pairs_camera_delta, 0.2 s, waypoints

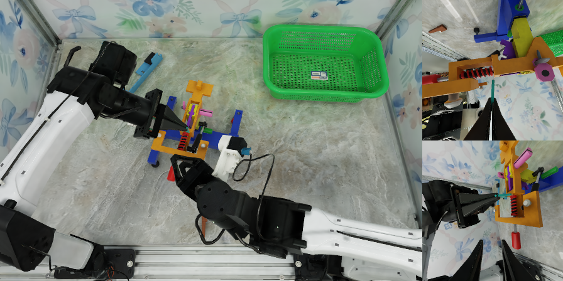R -62 47 598, -63 -49 61, 39 48 79, 31. L -66 -30 649, 81 29 51, 23 -96 18, 3. Camera 844, -1 -39 -92

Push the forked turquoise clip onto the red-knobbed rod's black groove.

R: grip=+1 | L: position x=+0 y=+0 z=+4 rotation rx=-0.3 ry=+0.2 rz=-0.2 grip=-3
